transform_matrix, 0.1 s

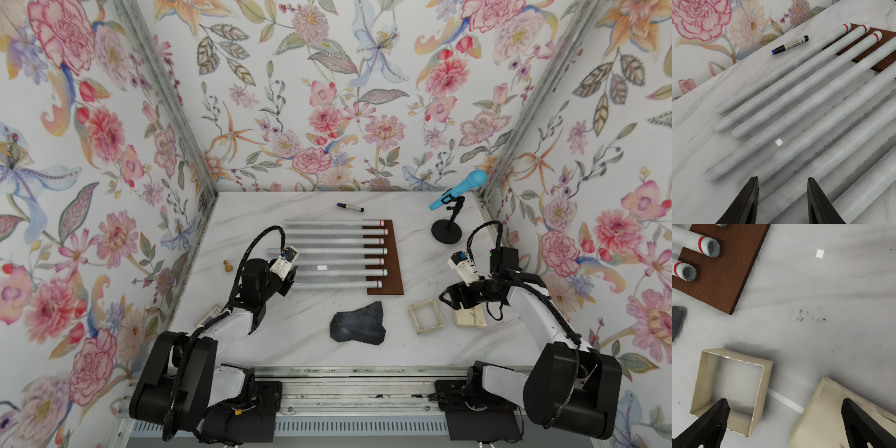R 251 -289 89, 35 35 -87, 41 -89 -20, 81. L 340 203 108, 81 -38 -44, -53 -80 -28, 35. Camera -133 63 887, 63 0 -77, -1 -100 0
right matrix: 0.844 0.406 0.349 0.251 0.284 -0.892 0.351 -0.289 0.454 -0.197 -0.869 0.089; gripper: 0.081
left matrix: 0.252 -0.525 0.813 0.340 -0.461 -0.804 -0.377 0.203 0.851 -0.279 -0.444 0.108; gripper: 0.035

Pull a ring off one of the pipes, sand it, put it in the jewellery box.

right matrix: 0.701 0.614 0.362 0.266 0.393 -0.757 0.523 -0.258 0.595 -0.224 -0.772 0.098; gripper: 0.076
left matrix: 0.239 -0.687 0.686 0.334 -0.542 -0.681 -0.493 0.169 0.806 -0.254 -0.535 0.102
